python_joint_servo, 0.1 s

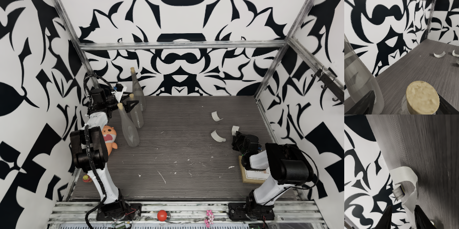R joints -4 97 21 51 -2 107, 387 -323 52, 90 -3 -43, -41 28 -87, 29. L joints 15 111 82 8 64 20, 518 275 234, 60 -78 -18, -79 -61 0, 72. Camera -129 54 887, 63 0 -78, 0 -100 -1
right.servo_j([-0.061, 1.692, 0.360, 0.891, -0.030, 1.861])
right.gripper.move(0.029)
left.servo_j([0.267, 1.939, 1.425, 0.148, 1.112, 0.354])
left.gripper.move(0.072)

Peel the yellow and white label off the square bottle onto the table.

right.servo_j([-0.062, 1.675, 0.360, 0.893, -0.031, 1.860])
right.gripper.move(0.030)
left.servo_j([0.271, 1.941, 1.419, 0.119, 1.109, 0.366])
